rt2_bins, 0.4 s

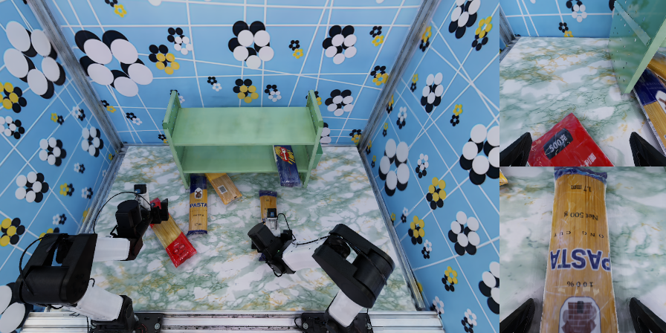R 290 -129 15, 72 -2 -70, 0 -100 3, 92. L 381 301 84, 90 0 -43, 1 -100 2, 93. Camera -115 -54 886, 64 0 -77, 0 -100 0

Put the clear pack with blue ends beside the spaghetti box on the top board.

0 130 127 120 127 128 127 112 128 128 128 128 128 128 0
